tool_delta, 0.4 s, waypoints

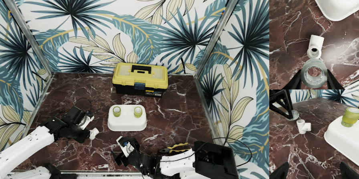R -56 790 262, -67 39 63, 68 -1 73, 89. L -240 778 318, 17 95 28, 86 0 -51, 45. Camera 883, 2 78 62, 100 -3 0

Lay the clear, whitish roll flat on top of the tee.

R500500500500500500501 L521501521500501500489
